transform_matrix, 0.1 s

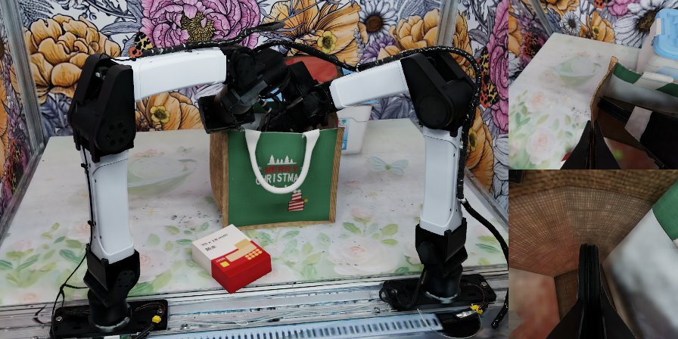R 335 21 148, 31 70 -65, 95 -27 16, 15. L 297 95 236, 70 25 -67, 31 -95 -2, 6. Camera -721 130 717, 86 -10 -50, -11 -99 0
right matrix: 0.060 0.950 0.305 0.335 0.668 -0.266 0.695 0.021 0.742 0.162 -0.651 0.148; gripper: 0.015
left matrix: 0.638 0.311 0.705 0.297 0.191 -0.950 0.246 0.095 0.746 -0.022 -0.666 0.236; gripper: 0.006

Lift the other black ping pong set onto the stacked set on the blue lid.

right matrix: 0.088 0.959 0.270 0.331 0.660 -0.259 0.705 0.019 0.746 0.116 -0.656 0.187; gripper: 0.000
left matrix: 0.640 0.303 0.706 0.296 0.184 -0.953 0.241 0.093 0.746 -0.024 -0.666 0.236; gripper: 0.000
